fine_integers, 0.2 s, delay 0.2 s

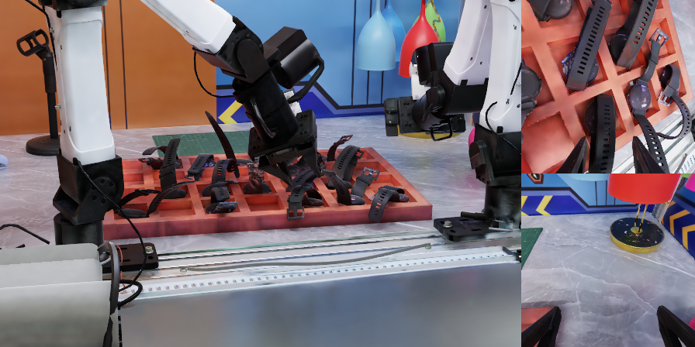R 374 -317 82, 91 -15 -40, -14 -99 4, 96. L 136 -34 74, 27 -47 -84, -40 -85 35, 46. Camera -1071 299 471, 93 -21 -30, -22 -98 0
37422,-31745,8168,25337,-1510,16555,9640,13594,-3403,7391,26177,-4698,4987,4564

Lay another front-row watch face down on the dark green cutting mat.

37424,-31758,8181,25327,-1514,16556,9640,13828,-3819,6093,26089,-4685,5053,4568
